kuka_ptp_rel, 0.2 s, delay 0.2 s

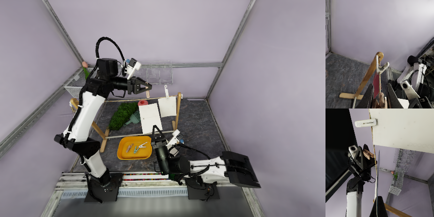R joints 83 75 33 84 58 46, 179 -27 370, 89 28 36, 37 0 -93, 1. L joints -23 108 137 -48 68 -5, 333 0 493, -4 -99 -13, -92 -2 40, 17. Camera -49 -63 792, 64 0 -77, -1 -100 0

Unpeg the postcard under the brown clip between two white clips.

R: GRIP(0.0)
L: PTP_REL {A1 0.28, A2 0.37, A3 0.65, A4 -0.51, A5 0.33, A6 0.27}
L: GRIP(10.3)
